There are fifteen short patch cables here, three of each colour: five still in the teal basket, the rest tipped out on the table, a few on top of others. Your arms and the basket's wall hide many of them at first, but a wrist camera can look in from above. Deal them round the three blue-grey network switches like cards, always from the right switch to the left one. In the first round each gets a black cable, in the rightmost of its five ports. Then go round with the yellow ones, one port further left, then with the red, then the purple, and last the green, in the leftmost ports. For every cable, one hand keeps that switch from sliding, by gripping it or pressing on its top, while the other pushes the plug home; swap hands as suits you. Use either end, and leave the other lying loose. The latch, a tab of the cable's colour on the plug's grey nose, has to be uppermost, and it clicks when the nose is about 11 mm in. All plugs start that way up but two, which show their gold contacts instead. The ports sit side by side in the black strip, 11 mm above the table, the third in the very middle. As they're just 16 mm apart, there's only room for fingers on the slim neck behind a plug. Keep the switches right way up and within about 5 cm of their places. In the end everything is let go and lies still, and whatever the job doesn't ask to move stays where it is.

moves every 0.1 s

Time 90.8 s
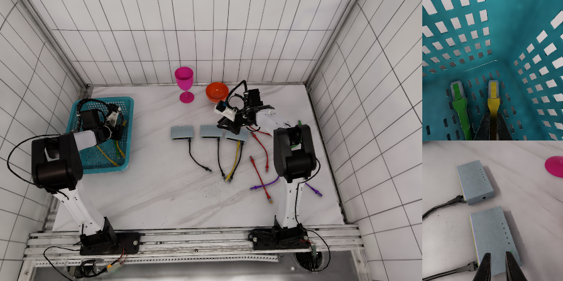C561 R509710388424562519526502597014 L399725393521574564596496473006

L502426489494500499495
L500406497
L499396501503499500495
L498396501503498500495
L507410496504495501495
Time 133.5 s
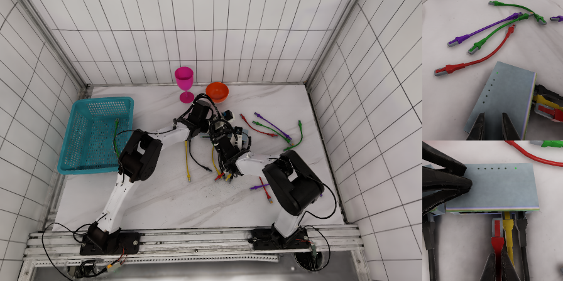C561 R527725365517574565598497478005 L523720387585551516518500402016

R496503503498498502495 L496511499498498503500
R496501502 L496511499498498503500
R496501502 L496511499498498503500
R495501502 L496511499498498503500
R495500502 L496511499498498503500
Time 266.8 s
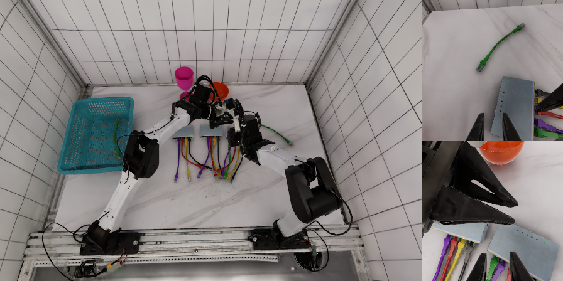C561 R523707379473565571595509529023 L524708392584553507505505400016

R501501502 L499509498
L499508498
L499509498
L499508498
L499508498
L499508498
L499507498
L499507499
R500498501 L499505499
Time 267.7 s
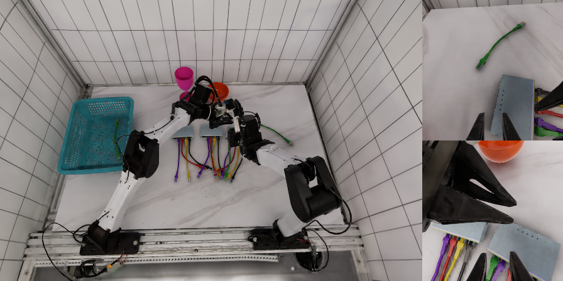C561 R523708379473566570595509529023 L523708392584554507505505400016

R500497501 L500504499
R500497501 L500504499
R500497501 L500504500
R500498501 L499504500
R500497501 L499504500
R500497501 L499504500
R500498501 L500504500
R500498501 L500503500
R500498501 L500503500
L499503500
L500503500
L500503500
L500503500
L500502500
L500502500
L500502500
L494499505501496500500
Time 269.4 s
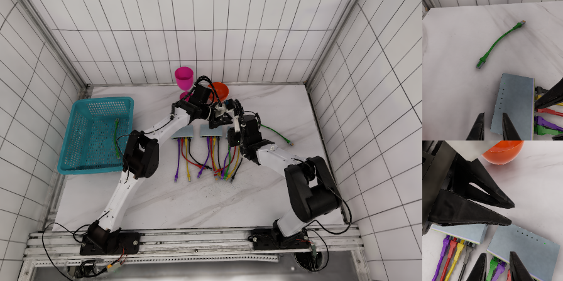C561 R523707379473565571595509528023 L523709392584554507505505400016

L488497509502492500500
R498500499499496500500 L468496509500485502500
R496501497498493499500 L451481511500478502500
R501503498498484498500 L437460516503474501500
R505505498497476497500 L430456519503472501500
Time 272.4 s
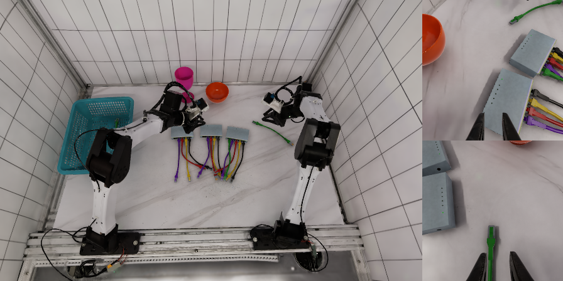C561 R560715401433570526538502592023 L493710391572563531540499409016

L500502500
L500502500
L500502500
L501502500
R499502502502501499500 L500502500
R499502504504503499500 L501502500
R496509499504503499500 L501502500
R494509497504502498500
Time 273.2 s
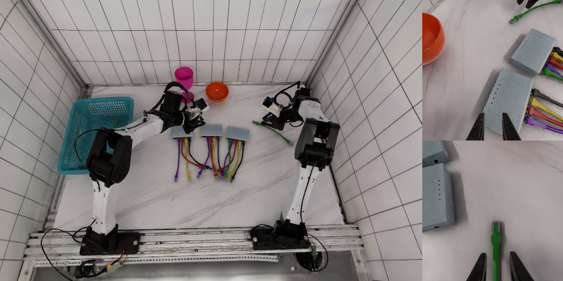C561 R560722399433570525540506592023 L493710391572563530541498409016

R496507500505502498500
R499504506507501497500
R499501509507501497500
R499501507505501498500
R499501505503501498500
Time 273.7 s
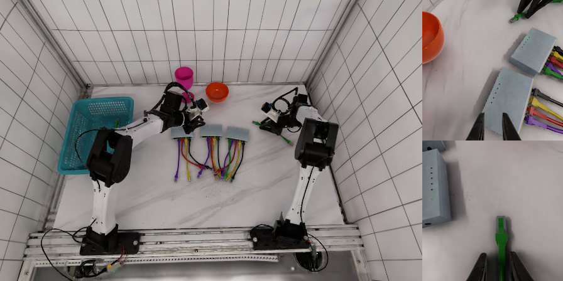C561 R559727398433569527541504591023 L493711391572563530541498409016

R499501503502501497500
R500501502501501497500
R500501501501501497500
R500501501500501496500
R500501500500501496500
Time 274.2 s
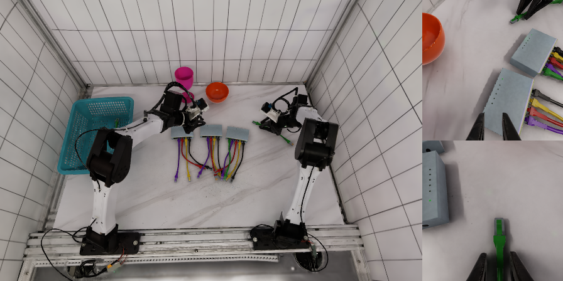C561 R559727398432568529541503591023 L493710391572563531541498409016

R501501500500501496500
R501501500500500496500
hold
hold
hold
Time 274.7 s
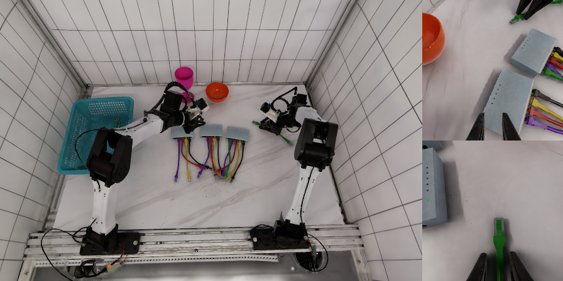C561 R559727398434570529541501591023 L493710391572563531541498409016

hold
hold
hold
R500500500499500500476
R500499500499500500476
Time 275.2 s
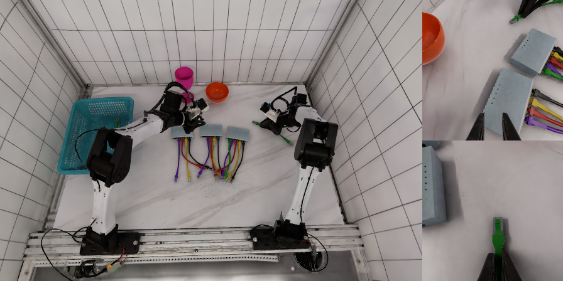C561 R559727399435570529541501591007 L493710391572563531541498409016

R500500499499500501491
R500500500500500501495
R499500499499500501495
R499500498499500501495
R498492494496500502495 L499500500
R497484490494500503495 L499500499500501501500
R498460492495501503495 L499501501
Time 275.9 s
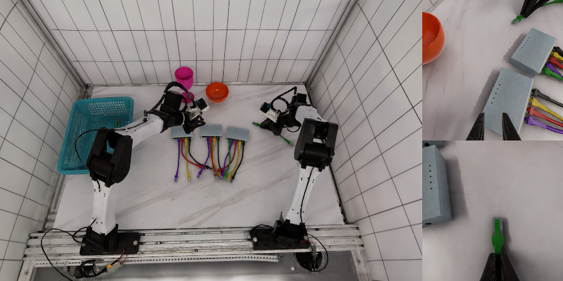C561 R559727397435572525542505591005 L493710391571563530540498409016

R499435499498502503495 L499502503
R496415512506510501495 L499507503501501500500
R492403520514517500495 L498512501
R473421502513526501495 L498515500
R457445487510533502495 L498516500
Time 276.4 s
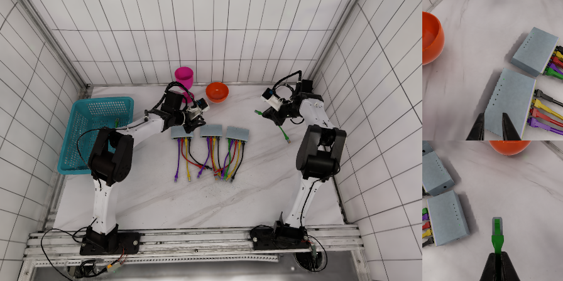C561 R555703395443573537556502583005 L493711392571563530540499408016

R445472470505538504495 L497518499
R444481469506542504495 L497520498
R448481471508546503495 L497521498
R451478472510548503495 L497520499
R452476473512549504495 L497520499
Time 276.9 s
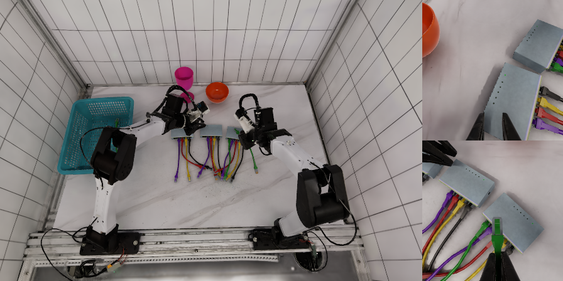C561 R529704369467579552584500554005 L493716392571563530540499408016

R453479470512549504495 L497519499
R453482467512548505495 L496519498
R453484464511547505495 L496519498
R448488472510539507495 L496519498
R441491484510532509495 L496518498
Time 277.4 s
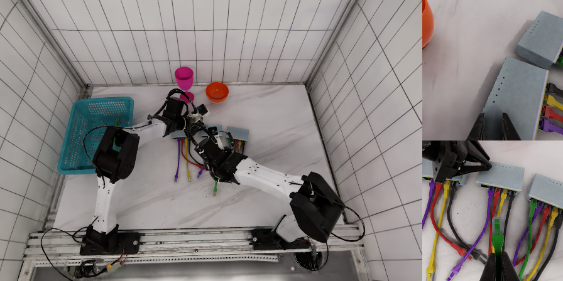C561 R502703350493575565598494518005 L493721392572563531540499408016

R451504507510522510495 L496517497499500500500
R463515523509514510495 L495518496
R483526536507510507495 L495518495497500501500
R492529544506508507495 L494518494497500502500
R496523542506506507495 L494518494497500502500
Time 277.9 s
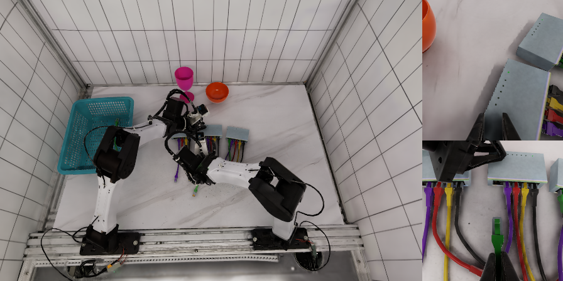C561 R493716355503574567600493503005 L494721393572561531540500408016

R496516536506504506495 L494518494497500502500
R492505525505501506495 L494518494497500502500
R490498518505500506495 L494517494496499502500
R489492513505499506495 L494517494496499503500
R489491512505500507495 L494517494496499503500
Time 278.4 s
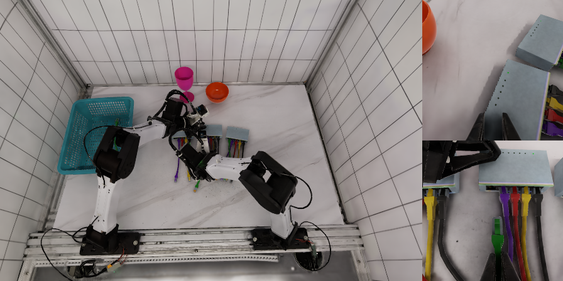C561 R494721360505573568600493500005 L494721393574559532539501408016

R490492512504500506495 L494516494495499503500
R491492511504500506495 L495515495496499503500
R491492511504500506495 L495515495496499504500
R492493509503500505495 L495515495496499504500
R493495506502499504495 L495515495496499504500
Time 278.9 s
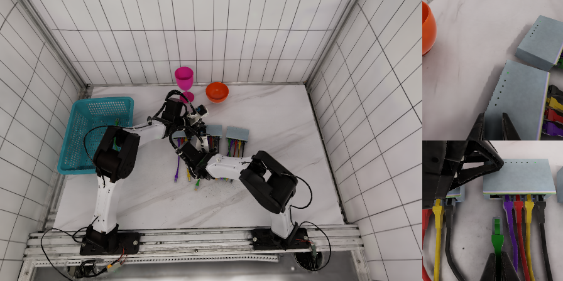C561 R493720362503571570600497500005 L494721393574559532539501408016

R495498503 L495515495496499504500
L495515495496499504500
L495515495496499504500
R502502499 L495515495496499504500
R502502499 L495515495496499504500
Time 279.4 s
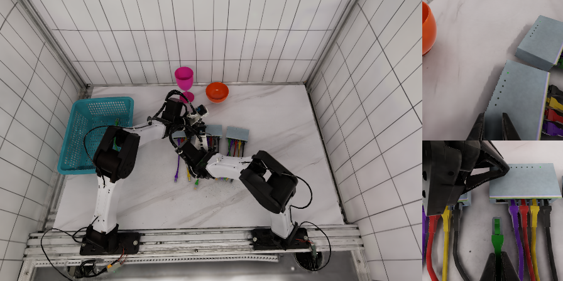C561 R491719363500571571600499501005 L494721393574559532539501408016

R502502499 L495515495496499504500
R502502499 L495515495496499504500
R502502498 L495515495496499504500
R502502498 L495515495496499504500
R502502499 L495515495496499504500
R502502499 L495514495496499504500
R501503501 L495515495496499504500
R500503503500500500495 L495515495496499504500
R501507508 L495515495496499504500
R501509513 L495515495496499504500
R502511516 L495515495496499504500
R502510517 L495515495496499504500
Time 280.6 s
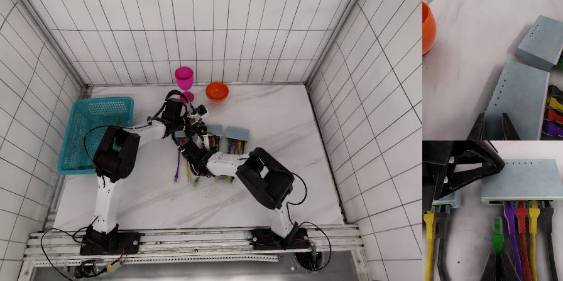C561 R494724366502572570600497500005 L494721393574559532538501408016

R500506513 L495515495496499504500
R498503509501499501495 L495515495496499504500
R497500505 L495515495496499504500
R497499503 L495515495496499504500
R496498503 L495515495496499504500
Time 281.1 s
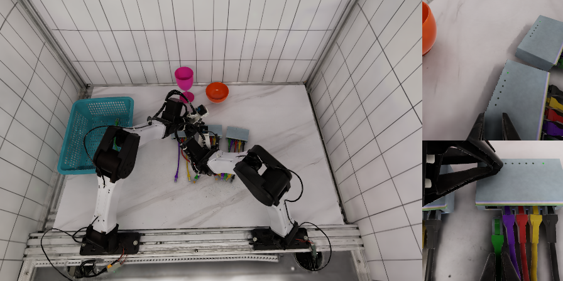C561 R495726368502572570600497500005 L494721393574559532538501408016

R496497503 L495515495496499504500
R496497503 L495515495496499504500
R497497503 L495515495496499504500
R497496503 L495515495496499504500
R497497503 L495515495496499504500
R498497502 L495515495495499504500
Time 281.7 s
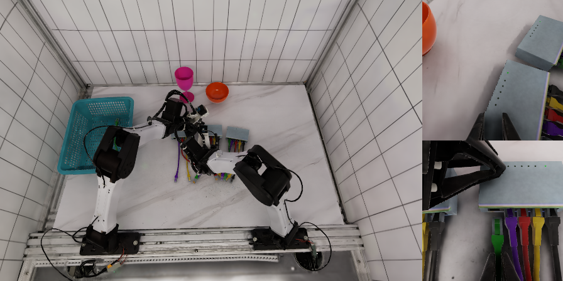C561 R494725369501571570600498501005 L494721393574559532538501408016

L495515495495499504500
L495515495496499504500
L495515495496499504500
L495515495496499504500
R500500500 L495515495496499504500
R500500501 L495515495496499504500
R500500504 L495515495496499504500
R500499506 L495515495495499504500
R501500505 L495515495495499504500
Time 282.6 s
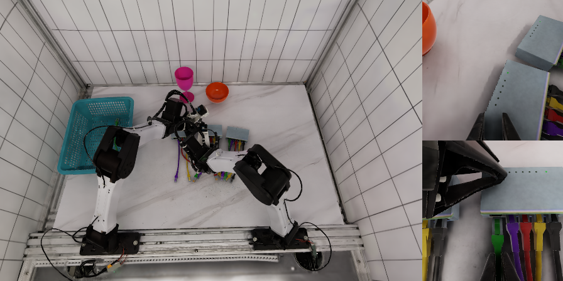C561 R493725370501571571600499500005 L494721393574559532538501408016

R501501504 L495514495496499504500
R501502501 L495515495496499504500
L495515495495499504500
L495515495496499504500
L495515495495499504500
L495515495495499504500
L495514495496499504500
L495515495496499504500
L495515495495499504500
L495515495495499504500
L495515495496499504500
L495514495496499504500
L495515495496499504500
L495515495496499504500
L495515495495499504500
L495515495495499504500
R500500501 L495515495496499504500
L495515495496499504500
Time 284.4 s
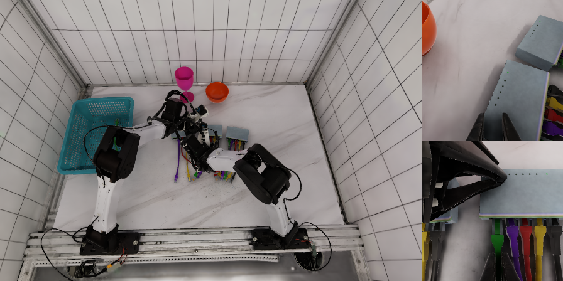C561 R494725371501571570600498501005 L494721393574559532538501408016

R500500503 L495515495495499504500
R500500505 L495515495495499504500
R500500507 L495515495496499504500
R500499508 L495515495496499504500
R500499507 L495515495495499504500
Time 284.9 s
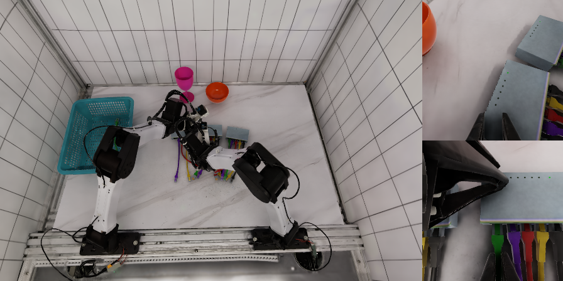C561 R493725373501572570600498501005 L494721393574559532538501408016

R501499506 L495515495495499504500
R501499505 L495515495496499504500
R501499503 L495515495496499504500
R500499502 L495515495495499504500
R500499502 L495515495495499504500
R500499502 L495515495496499504500
R500499502 L495515495495499504500
R500499502 L495515495495499504500
R500499502 L495515495496499504500
R500499502 L495515495496499504500
R500499502 L495514495496499504500
L495515495495499504500
L495515495495499504500
L495515495495499504500
R500499502 L495515495496499504500
R500499503 L495514495496499504500
R500499503 L495515495495499504500
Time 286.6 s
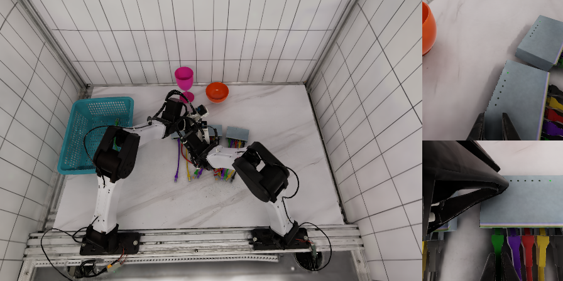C561 R493725373501572570600498501005 L494721393574559532538501408016

R500499504 L495515495495499504500
R500499504 L495514495496499504500
R500499504 L495515495495499504500
R500499503 L495515494495499504500
R500499503 L495515494495499504500
R500499503 L495514494495499504500
R500499503 L495514494495499504500
R500499503 L495514494495499504500
R500499503 L495514494495499504500
R500499503 L495514494495499504500
R500499503 L495514494495499504500
R500499503 L495514494495499504500
R500499503 L495514494495499504500
R500499503 L495514494495499504500
R500499504 L495514494495499504500
R500499504 L495514494495499504500
R500499505 L495514494495499504500
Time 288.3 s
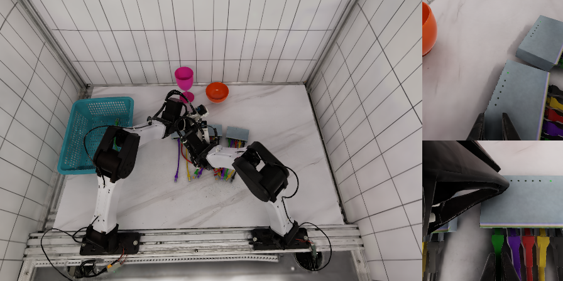C561 R493725374501572570600497501005 L494721393574559532538501408016

R500499506 L495514494495499504500
R500499506 L495515494495499504500
R500499505 L496515494495499504500
R501499504 L496515493495499504500
R501499504 L496514493495499504500
R501499504 L496515493495499504500
R501499504 L496515493495499504500
R501499504 L496514493495499504500
R500499504 L496514493495499504500
R501499504 L496515493495499504500
R501499504 L496515493495499504500
R501499504 L496514493495499504500
R501499504 L496515493495499504500
R501499504 L496514493495499504500
R501499504 L496514493495499504500
R500499504 L496515493495499504500
R501500502502501501514 L496515493495499504500
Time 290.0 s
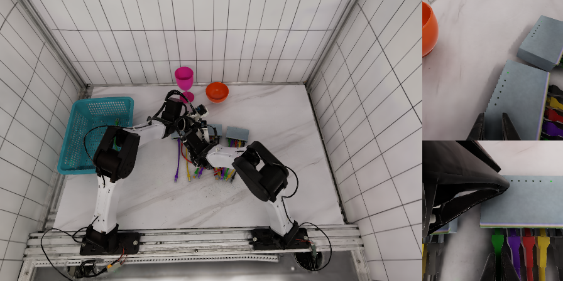C561 R493725374501572569600497501006 L493721394574559532539502408016

R501502500502501501505 L496515493495499504500
R501502500 L495515492494499504500
R500502494 L495516492494499504500
R500497492500500500500 L495511490492499505500
R501492492500500500500 L494508487490499506500
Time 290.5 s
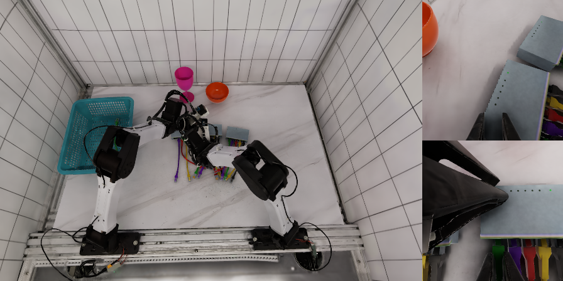C561 R493725377500570572600500500010 L493721394574559532539502408016

R499475493503500503500 L495489490491499506500
R497457494506500506500 L497472494492499505500
R496445495508499508500 L500463497495499503500
R495442495509499509500 L503454501500500500500
R498460493506499506500 L505455503503500498500
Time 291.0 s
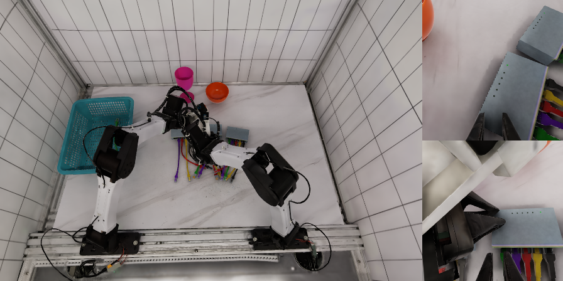C561 R491710379494563577600509500010 L491721392569567527541495409016

R500479491502499502500 L507455505505501496500
R501492489 L508455505507501495500
R501495489 L509455506508501494500
R501495489 L509455506508501494500
R501495489 L509455507508501494500
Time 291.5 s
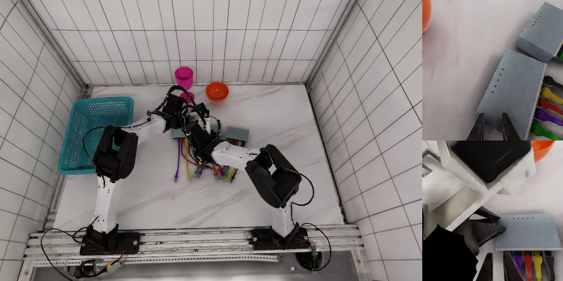C561 R491708379493562578599511500010 L491720391568569525541493409016

R501495489 L508456508508501494500
R502495489 L509458510509501493500
R502495490 L509462511509501493500
R502497492 L508473508507501494500
R501500494 L506488504504501496500
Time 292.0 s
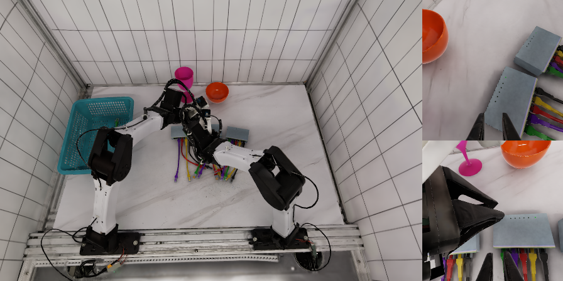C561 R492706378493562578599511500010 L492710393570564530541498409016

R500504495 L503500500
R499504497 L500500495496500501500
R499501499 L497496491494500502500
L495474495495498502500
L494453500498497501500
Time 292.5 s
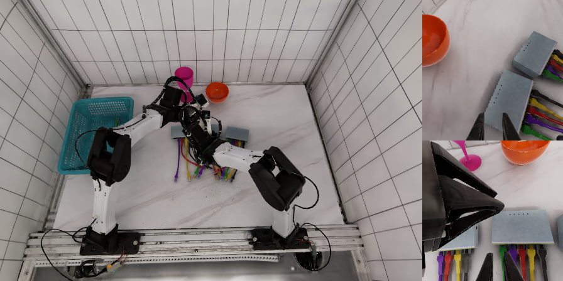C561 R492707377494563578600509501010 L492705393570565529541497409016

L477448507502490501500
L459455510503483501500
L431482505498474504506
L408508504493468507506
L398522504491464507505
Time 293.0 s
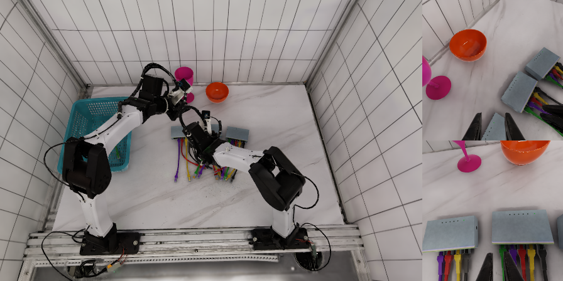C561 R492707377494563578600509501010 L473687394562563547561500420022

L398522504491463507500
L400517504493464506500
L402512503494464506500
R494499501501496500500 L401512502494464505500
R489498502501492500500 L400514501493464505500
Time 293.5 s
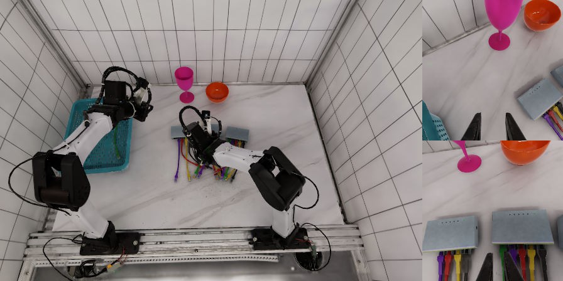C561 R492707377493562578600509501010 L435687395533569564589499455023

R479498502501479499505 L400516502494464504500
R470499502500466498505 L400518503495464503500
R467502503500454496500 L408532503496468502500
R466502505500447496500 L416542506499471502500
R467503505501442496500 L441562502497480502500
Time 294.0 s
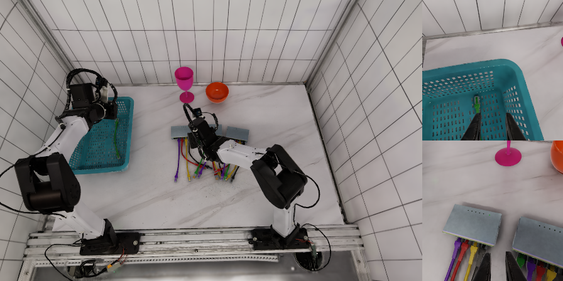C561 R484707378466565568592506540014 L399691396504570572600500494023

R465505502501439496500 L461580499494486501500
R461505504502438497500 L481580494491492501500
R463509502502439497500 L490569491491495500500
R468515503502448498500 L492542494495496501500
R475521505501456499500 L492526497497497501500
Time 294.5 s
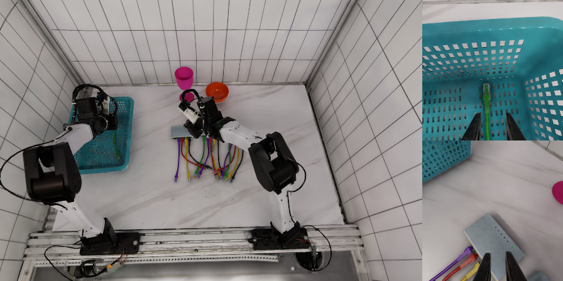C561 R473706386434563540552500586014 L394709394501574567600499500023

R483522501500469499500 L491522498497497502500
R489520499498480500500 L492523496496497501500
R495515493497487500500 L492524495495497501500
R496510494497491501500 L492525494494497501500
R497509495497494502500 L494524493494498501500
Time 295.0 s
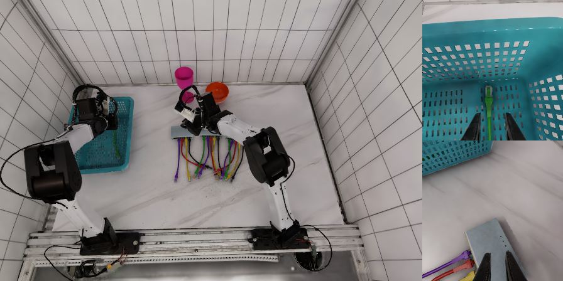C561 R470709387428564528535498593014 L393712395499574567600499502023

R498510496497495501500 L496517494496498501500
R499510497497496501500 L498508496
R500509498497497501500
R500506499498498501500 L500498501
L500498501
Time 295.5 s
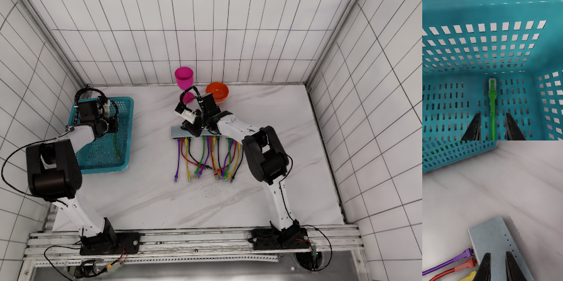C561 R470711386427564524532502595014 L392715393498576565600501503023

hold
hold
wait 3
L500500505
L499502509502500500500
L499509511
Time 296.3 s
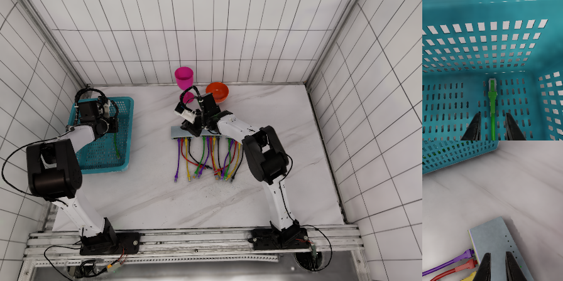C561 R470711386426564523532502595014 L392716394498576565600500503023

L499515514504500500500
L499520510503500500500
L500523506502500500500
L501522501500500500500
L501520499
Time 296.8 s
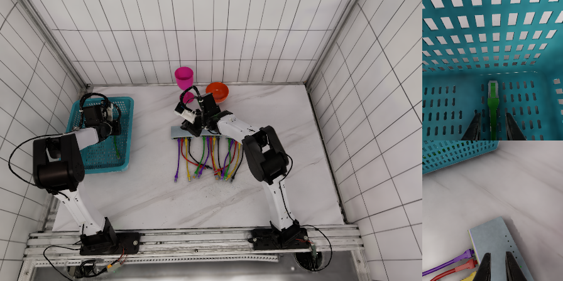C561 R470711386426564523532502595014 L392724395497576565600500504023

L501512499
L501507500
L501503501
L501503501
L501504500
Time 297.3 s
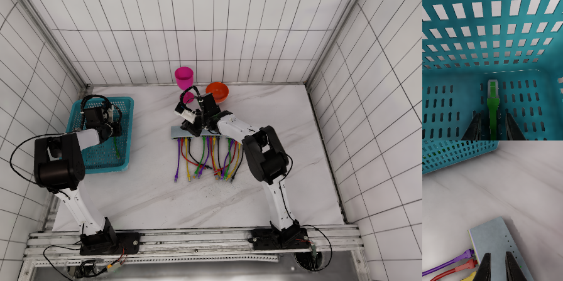C561 R470711386426564523532502595014 L392726396497575566600500504023

L501504499
L501504499
L501504499
L501502499
L501502499
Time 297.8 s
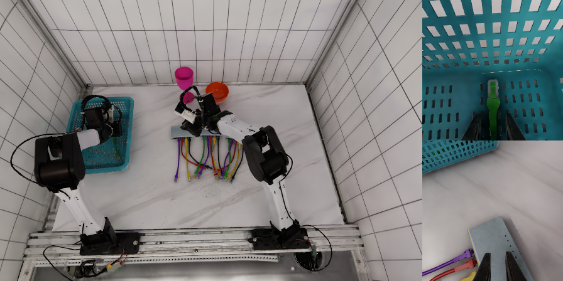C561 R470711386427564524532502595014 L392726396497575566600500504023

L501502499
L501502499
L501502499
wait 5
L500501499498500500477
L500501499498500500477
L501501498498500500491
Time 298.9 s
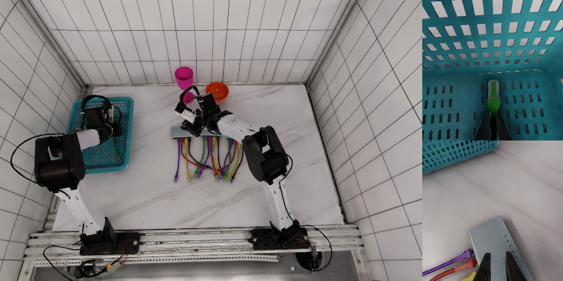C561 R470711386427564524532501595014 L392726396497575566600501504006

L500501498498500500495
L500502498498500499495
L500502497497500499495
L502498493495500499495
L503494488493500499495
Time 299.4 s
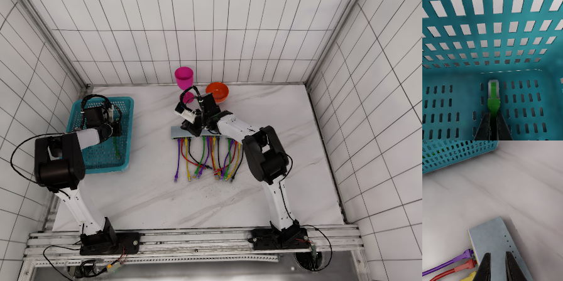C561 R470711387427564524532501595014 L392726396497576565600500504006

L503473486492500499495
L503452485492500499495
L502426488495500499495
R500500501 L501404497
R500501501 L500391504506499501495
